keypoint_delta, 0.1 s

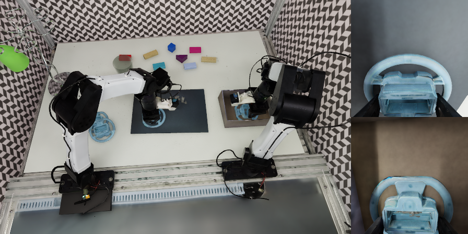R 299 811 456, -17 98 -3, -6 2 100, 63. L -116 815 434, 0 100 -1, 15 -1 -99, 67. Camera 836, -2 89 46, 100 2 0

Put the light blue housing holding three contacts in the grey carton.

R500500500501500490499500511 L499500499503499483497500515
